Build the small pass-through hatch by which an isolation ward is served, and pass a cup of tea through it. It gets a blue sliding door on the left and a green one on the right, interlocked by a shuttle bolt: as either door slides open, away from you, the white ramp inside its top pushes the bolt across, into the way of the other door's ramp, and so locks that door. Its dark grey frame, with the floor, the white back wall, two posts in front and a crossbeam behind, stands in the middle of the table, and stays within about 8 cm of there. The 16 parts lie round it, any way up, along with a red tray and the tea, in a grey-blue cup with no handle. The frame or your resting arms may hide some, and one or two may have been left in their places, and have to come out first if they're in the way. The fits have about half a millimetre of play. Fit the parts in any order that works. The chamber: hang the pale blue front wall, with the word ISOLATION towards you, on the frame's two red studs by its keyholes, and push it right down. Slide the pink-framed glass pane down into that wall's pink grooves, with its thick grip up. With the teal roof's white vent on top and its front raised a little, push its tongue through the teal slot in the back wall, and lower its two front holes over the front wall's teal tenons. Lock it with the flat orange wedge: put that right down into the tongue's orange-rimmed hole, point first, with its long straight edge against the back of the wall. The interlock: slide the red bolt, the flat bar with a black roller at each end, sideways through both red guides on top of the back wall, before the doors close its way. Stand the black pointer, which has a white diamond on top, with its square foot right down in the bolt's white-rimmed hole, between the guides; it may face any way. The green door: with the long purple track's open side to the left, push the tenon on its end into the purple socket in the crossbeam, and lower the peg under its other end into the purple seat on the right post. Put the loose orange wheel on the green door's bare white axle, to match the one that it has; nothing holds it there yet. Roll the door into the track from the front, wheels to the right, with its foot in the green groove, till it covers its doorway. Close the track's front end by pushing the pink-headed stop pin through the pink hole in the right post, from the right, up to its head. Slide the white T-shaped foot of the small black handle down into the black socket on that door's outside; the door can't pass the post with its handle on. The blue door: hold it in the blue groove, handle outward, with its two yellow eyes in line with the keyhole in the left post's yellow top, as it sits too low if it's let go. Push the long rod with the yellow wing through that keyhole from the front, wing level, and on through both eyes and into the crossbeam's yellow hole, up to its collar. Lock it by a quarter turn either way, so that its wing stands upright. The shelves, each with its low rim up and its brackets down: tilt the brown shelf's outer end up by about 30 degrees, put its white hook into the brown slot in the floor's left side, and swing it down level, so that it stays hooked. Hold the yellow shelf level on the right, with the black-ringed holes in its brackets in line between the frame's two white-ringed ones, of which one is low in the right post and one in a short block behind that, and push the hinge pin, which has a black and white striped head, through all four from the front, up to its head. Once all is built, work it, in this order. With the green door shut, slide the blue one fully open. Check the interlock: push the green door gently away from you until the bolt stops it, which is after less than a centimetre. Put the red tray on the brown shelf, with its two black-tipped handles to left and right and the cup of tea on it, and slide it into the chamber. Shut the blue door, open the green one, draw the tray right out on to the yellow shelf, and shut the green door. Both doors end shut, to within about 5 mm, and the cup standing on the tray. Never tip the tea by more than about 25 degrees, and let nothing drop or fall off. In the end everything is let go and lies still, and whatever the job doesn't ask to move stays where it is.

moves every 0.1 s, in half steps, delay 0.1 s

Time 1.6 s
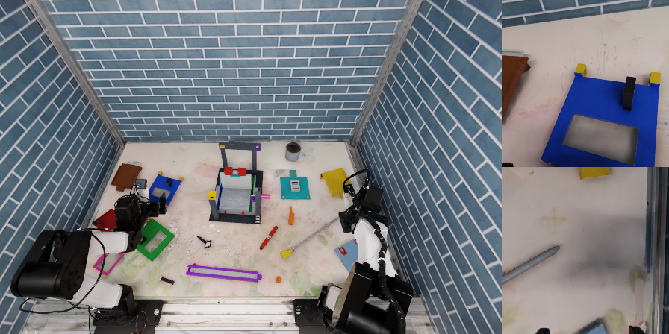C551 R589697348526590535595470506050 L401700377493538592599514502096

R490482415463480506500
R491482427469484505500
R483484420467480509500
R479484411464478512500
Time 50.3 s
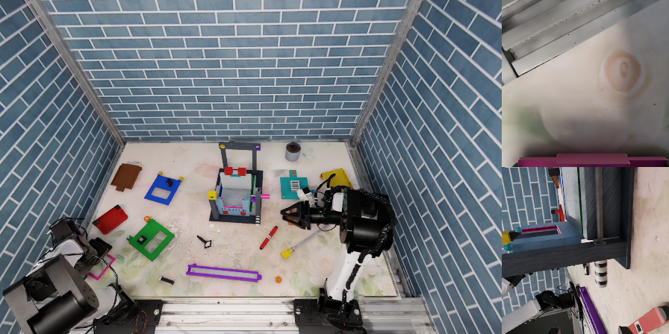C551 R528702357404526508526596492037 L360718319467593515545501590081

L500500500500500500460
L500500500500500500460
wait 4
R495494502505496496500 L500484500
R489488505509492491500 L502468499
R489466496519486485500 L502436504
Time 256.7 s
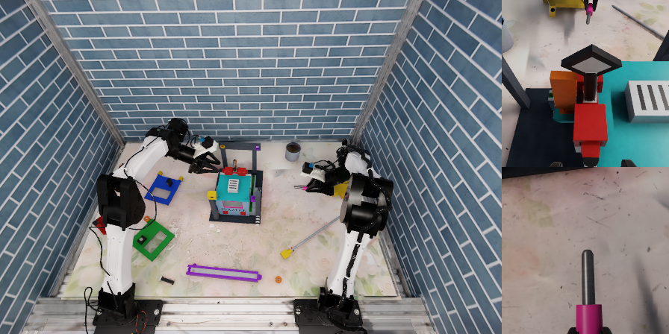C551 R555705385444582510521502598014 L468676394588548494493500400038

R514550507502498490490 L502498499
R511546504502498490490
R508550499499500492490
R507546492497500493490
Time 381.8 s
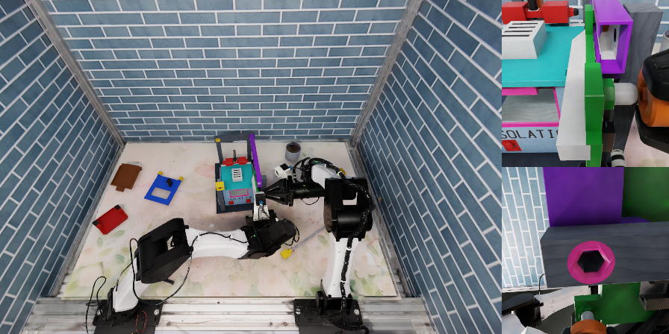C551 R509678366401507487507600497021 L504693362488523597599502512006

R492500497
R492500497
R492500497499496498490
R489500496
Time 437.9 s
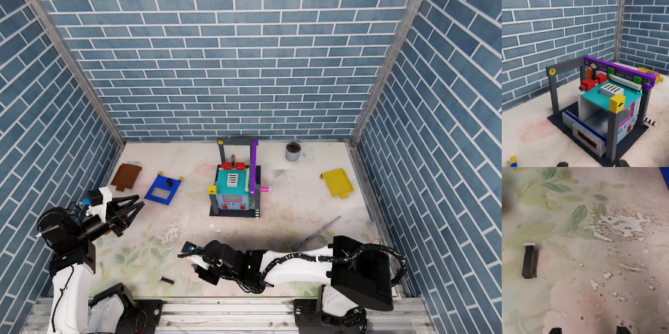C551 R455693313430565530534493594035 L416655344573502569569500427031

R489516485498504505500
R489516485498504505500
R489516485499502507500
R487516486499502507500
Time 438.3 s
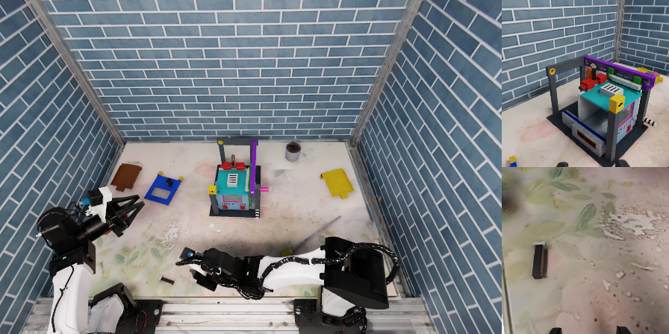C551 R453696309429564530535495594035 L416655344573502569569500427031

R488518488500502504500
R487516486500502504500
R487514486499502507500
R489516485499502507500
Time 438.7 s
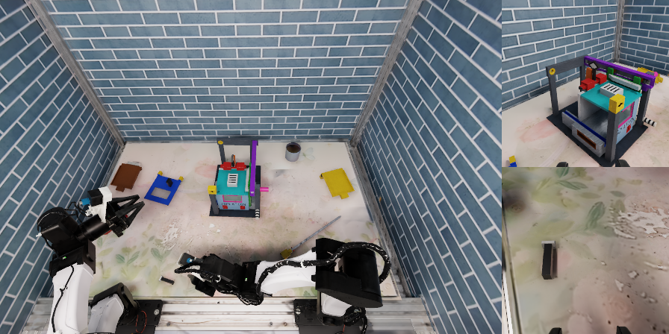C551 R452699306428563529535496594035 L416655344573502569569500427031

R487518486498502505500
R487516486498502505500
R487516486498502505500
R487516486501502506500
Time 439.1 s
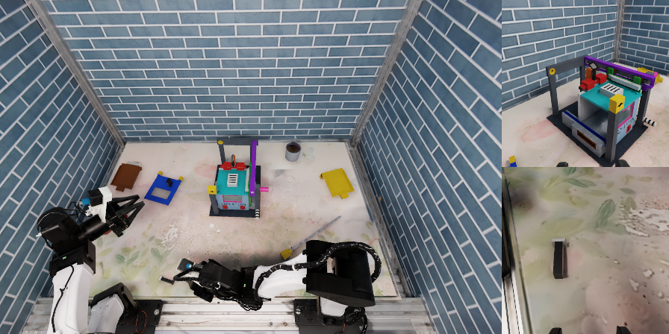C551 R450701304426561529535498594035 L416655344573502569569500427031

R487518486500502504500
R487518486500502504500
R488516488499504507500
R486516489499504507500
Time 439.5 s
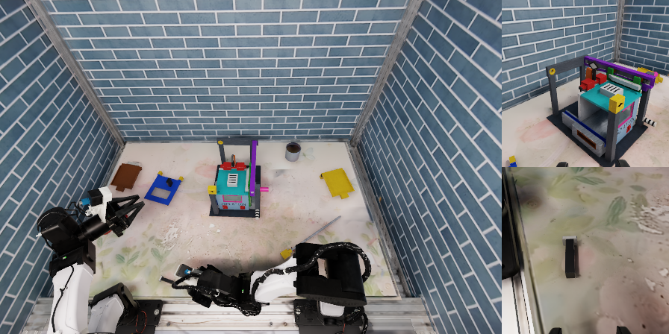C551 R449704301425560528535499594035 L416655344573502569569500427031

R487518491498504505500
R489510494
R488508497
R486506498500502504500
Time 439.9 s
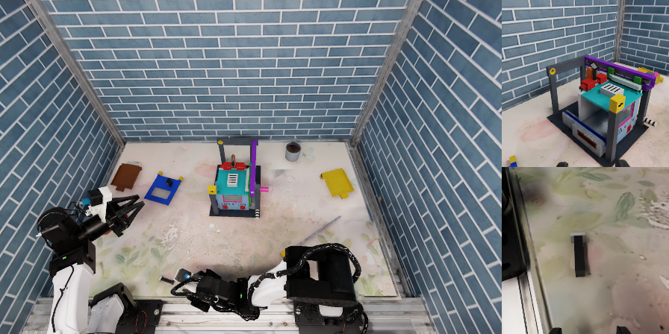C551 R447707299424559529535500593035 L416655344572502569569500428031

R483510497
R481508497500500504500
R479504496501502506500
R478500499499502507500
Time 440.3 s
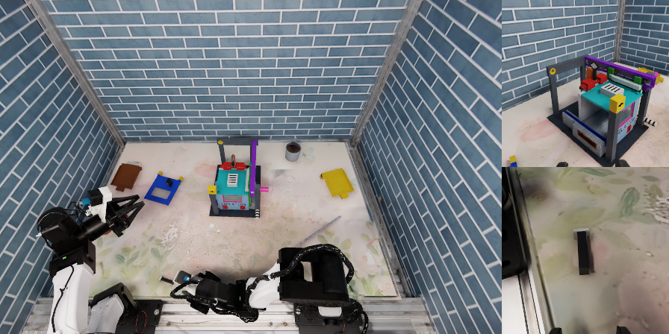C551 R447710298424559528536500593035 L416655344572502569569500428031

R479494498501500506500
R481490502501500506500
R482486504
R484488503
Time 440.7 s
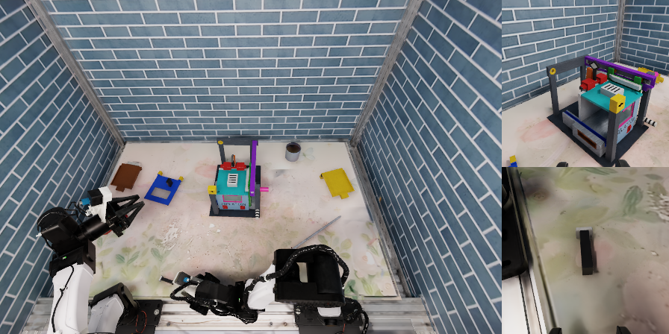C551 R446710298424558528536501593035 L416655344572502569569500428031

R484490503
R486492502
R488492503
R495496502
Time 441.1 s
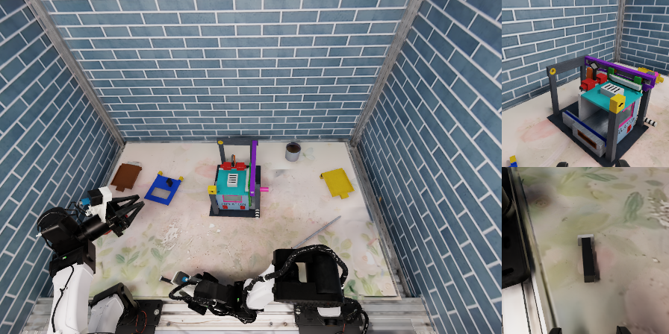C551 R444709298423557528536502593035 L416655344572502569569500428031

hold
hold
hold
R490506507499498498500
R482512515501494497500
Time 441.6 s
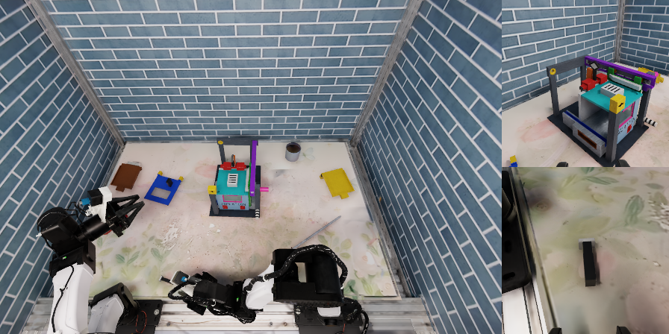C551 R444709298423557528536502593035 L416655344572502569569500428031

R475518518501490497500
R477520517502488495500
R484512507501490497500
R490502498500492500500
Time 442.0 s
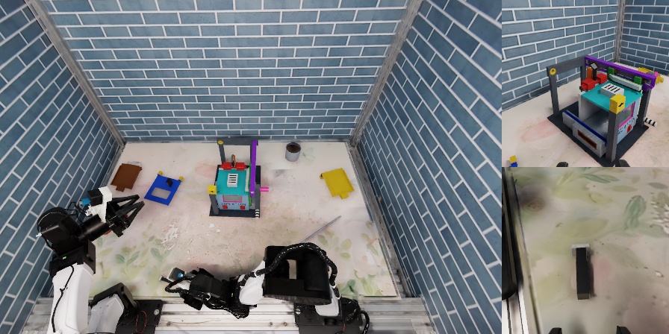C551 R440712301423558526533501594035 L416655344572502569569500428031

R490506498500494500500
R486510502
R478514505
R477514508
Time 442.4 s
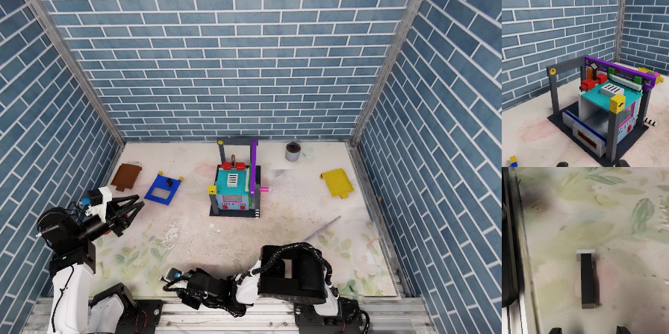C551 R438713301423558525532501595035 L416655344572502569569500428031

R477512508
R477512508
R485508505
R486508504
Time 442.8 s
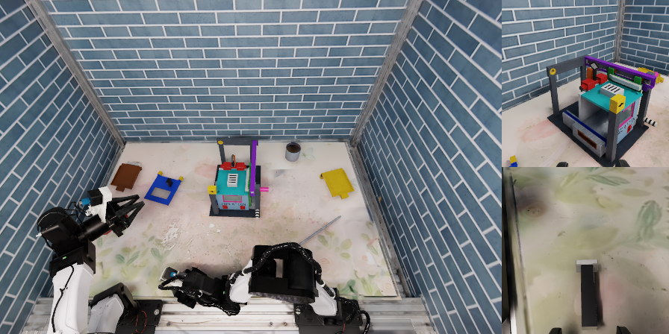C551 R434715302422558525532501595035 L416655344572502569569500428031

R489508505
R487510506
R492508506
R491508504
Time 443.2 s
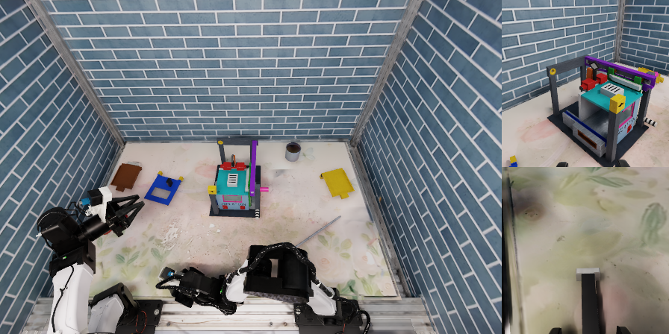C551 R432717303422558525532501595035 L416655344572502569569500428031

R489508505
R489508505
R495508502
R499504503
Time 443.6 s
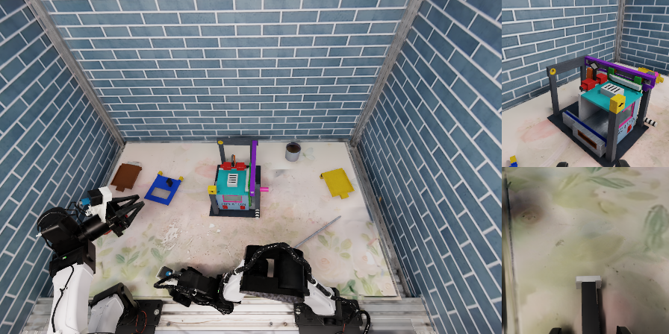C551 R431717303422558525532501595035 L416655344572502569569500428031

hold
hold
R501502502500498500464
R501502502500498500464
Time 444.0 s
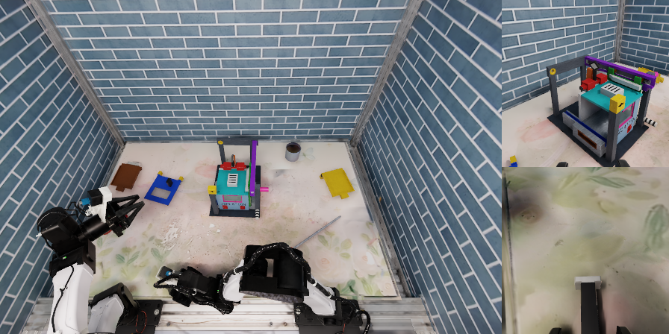C551 R430717304422558525531501595012 L416655344572502569569500428031

R502502499500498500486
R502502499500498500492
R502502499500500500492
R502502499499500498492
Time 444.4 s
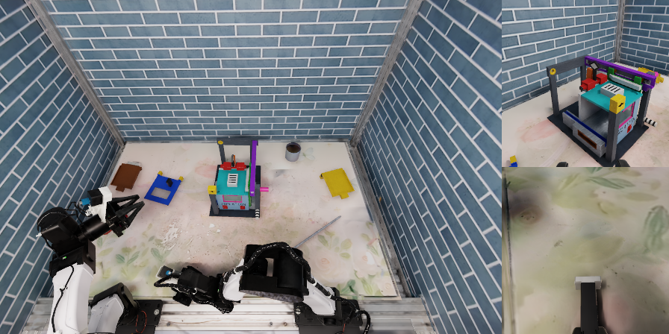C551 R430717304422557525531501595009 L416655344572502569569500428031

R502504499
R502504499
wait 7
R502486499 L509494516500502504500
R502468499 L518486531500504509500
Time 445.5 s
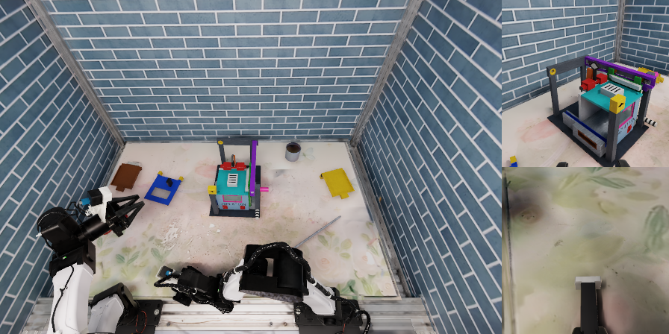C551 R430717304422558525531501595009 L417653345573502568568501427031

R504446505 L533484553498504514500
R508426507502498499491 L538492569493502519500
R503408512 L539500572492498521500
R516406530505494502491 L541508571493496527500
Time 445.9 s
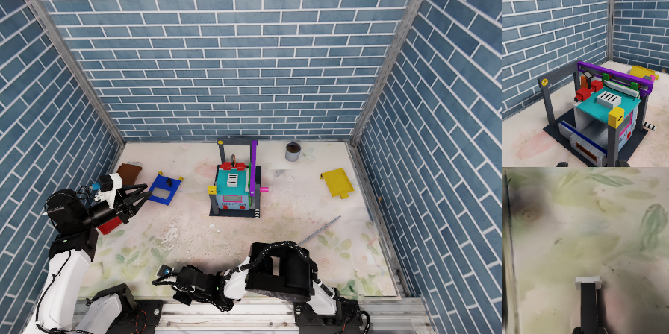C551 R432713304424561524530500595009 L425648353578507563562506422031

R533416544509492500491 L545518565492496532500
R549428555509488496491 L551520560493498534500
R542452536507488497491 L531522543494496527500
R551468525507486492491 L532530536494496527500
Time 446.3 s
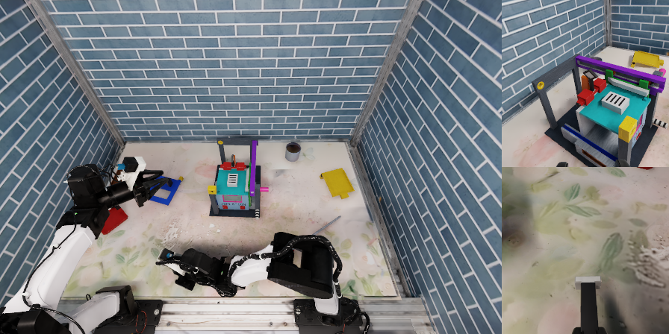C551 R436701315424559526530497595009 L435648363578519560558513420031

R563478522508486490491 L539534533493500529500
R575474530508484490491 L556530536495504533500
R557470525509488496491 L539526528496502526500
R558472522509488496491 L536532521497502528500
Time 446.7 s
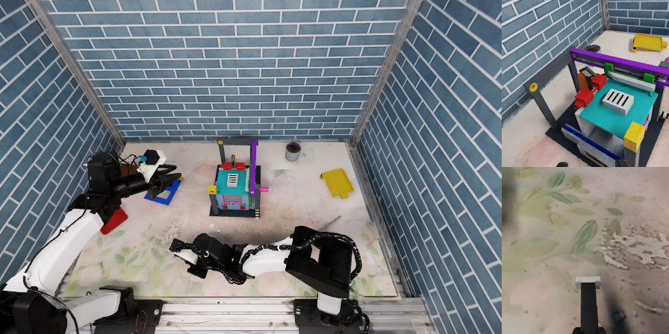C551 R446698321426563525526493596009 L444649368577529557553520418031

R566482519507488492491 L543534518498504529500
R580486521508486490491 L558532522500506533500
R586484529509490491491 L569538517499510538500
R584488521508488490491 L568542513501510541500
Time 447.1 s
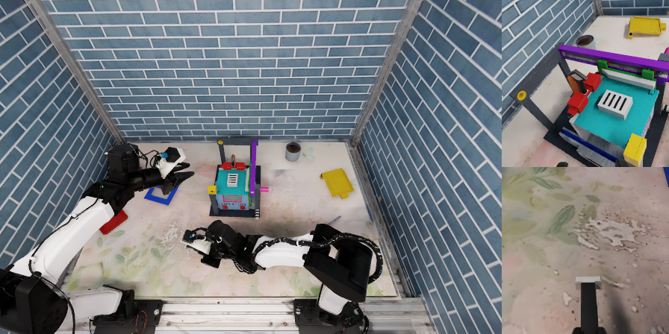C551 R456697327429566525524489597009 L454651370575539553546528415031

R567496507505488491491 L551540510501508537500
R568502504504488489491 L553544505502508539500
R574506504504488489491 L555546501503510540500
R569506502502490490491 L550542499503510536500
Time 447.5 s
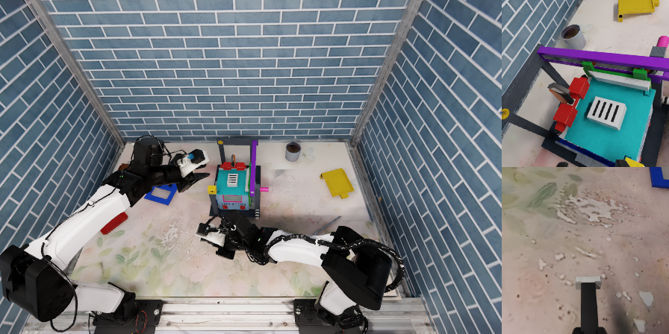C551 R467697331432569524521486597009 L466654371571550549534537413031

R571506501502490490491 L554544493504512538500
R574510499502490490491 L552546489507512539500
R566510494500490491491 L544538491507510534500
R572514494500490489491 L546542486507512534500
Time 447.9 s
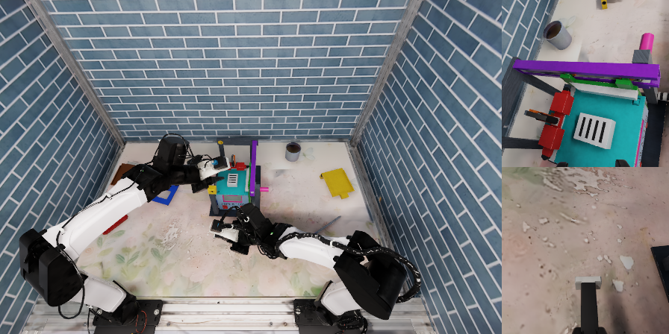C551 R478699335436573525520485597009 L478657368567559545519545413031

R575516490498490490491 L544542485508512536500
R568516489498492490491 L537538490506510532500
R570518486495492489491 L527536488503508527500
R571520483493490490491 L514534492502504523500
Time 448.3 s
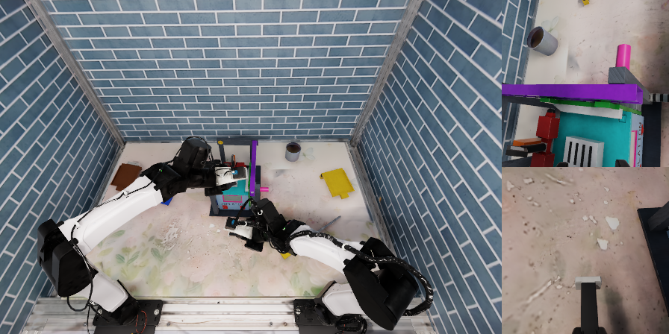C551 R488701337440577524519485597009 L486660366562565543506551414031

R571522483491490491491 L508530494502504519500
R570522479491490489491 L505524498500502515500
R563520474490488492491 L502524499499502512500
R561516475488490492491 L496522502497500508500
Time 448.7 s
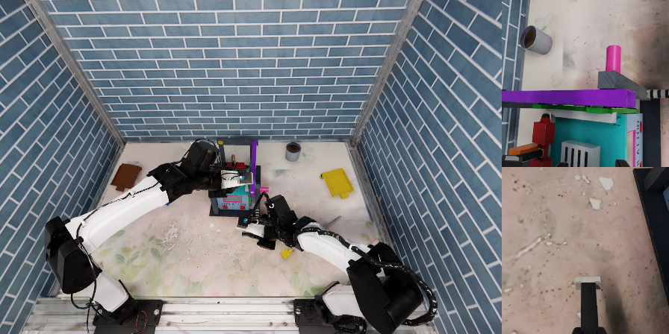C551 R500704338445581521519488597009 L488661365559567544502553416031

R558514474487490495491 L496520502496500506500
R552510474485490496491 L496520500496500506500
R549504478486490498491 L496520502496500506500
R545498484483490501491 L498518501
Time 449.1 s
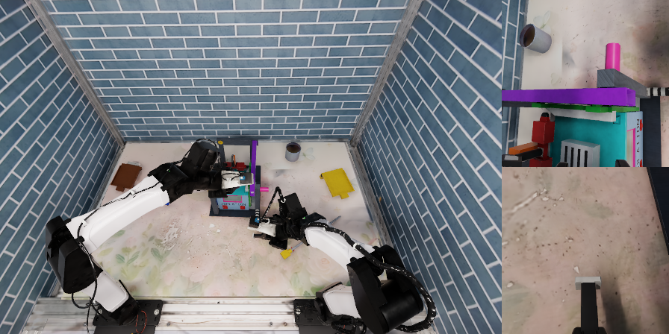C551 R511707338449585515519494598009 L488662365558569544501553415031

R542492492482490504491 L498512501
R537486499481488506491 L498506501
R533482500480488509491
R524474505482486513491
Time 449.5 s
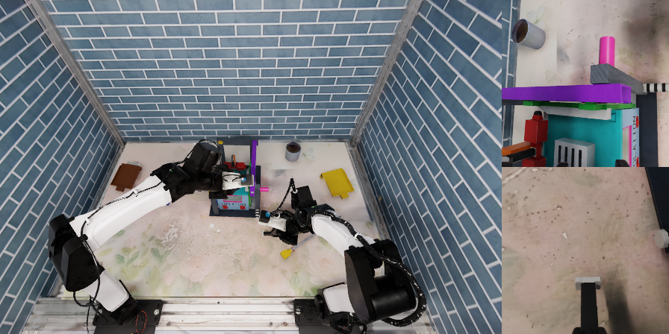C551 R518705342449585510519500598009 L487663365557570543500552415031

R517472508483486516491
R510470507486486517491
R504470509487488519491
R501468513489490520491
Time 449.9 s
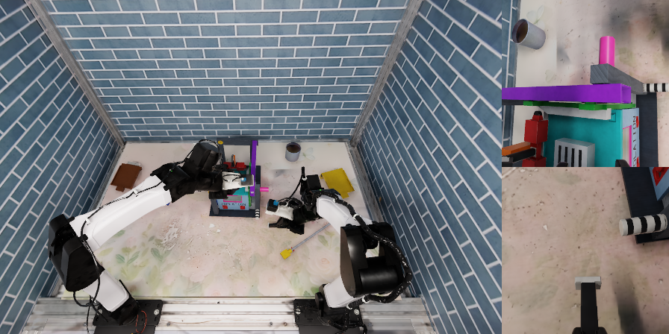C551 R522702348445583505516505599009 L487663365557570543500552415031

R498466516490490522491
R497466519492492521491
R496466520492492521491
R493466519493492523491
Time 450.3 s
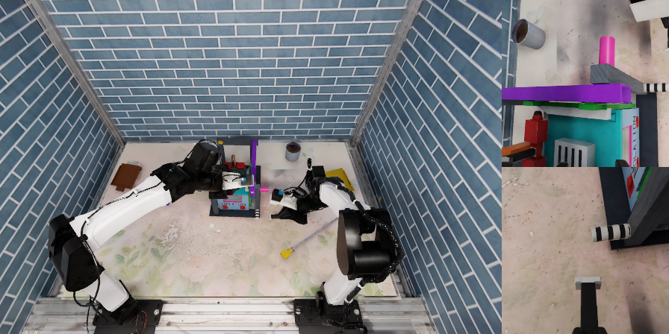C551 R524698357439579503513506599009 L487663365557570543500552415031

R492466521493494523491
R492466521495494522491
R490464522495494524491
R489462529498494525491
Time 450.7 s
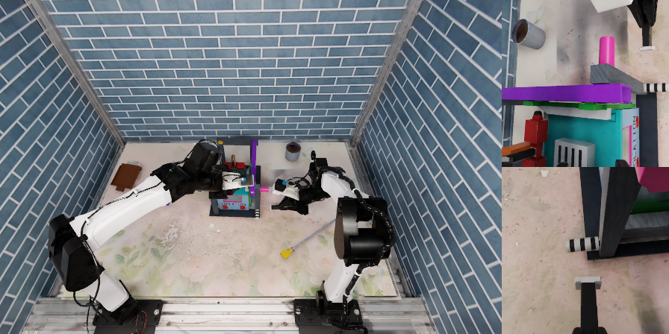C551 R525695363434575503511506599009 L487663365557570543500552415031

R487458534499494527491
R480452544501494530491
R479448545503494531491
R479458527499494527491
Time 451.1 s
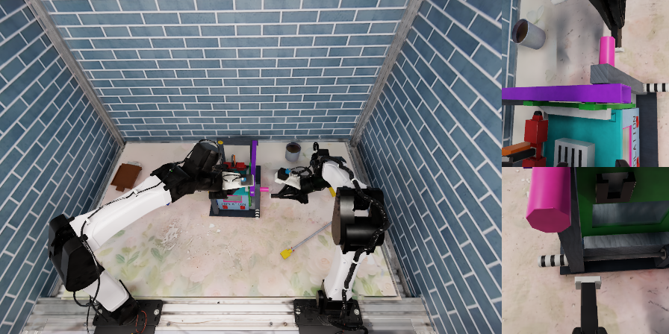C551 R524690374427568505509501600009 L487663365557570543500552415031

R473460514498494525491
R470462507497496523491
R470466502496496521491
R468474497494498516491
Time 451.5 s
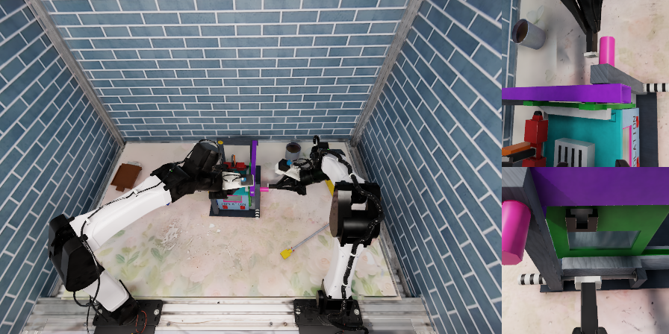C551 R522686378422562507507498600009 L487663365557570543500552415031

R464482492492498512491
R460488490492498510491
R465488490492498510491
R472488491492500510491
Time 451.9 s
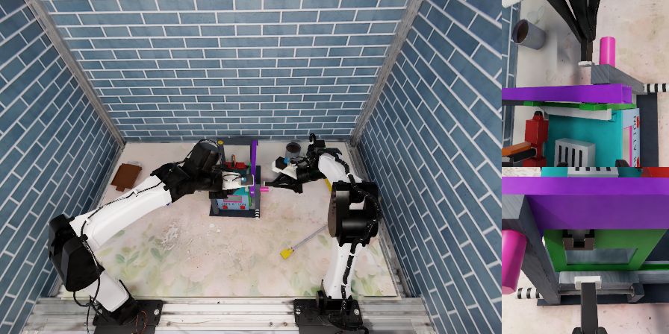C551 R518685379421561506506498600009 L487663365557570543500552415031

R475488487492500510491
R473490488493500508491
R469490485493500508491
R473490484493500508491
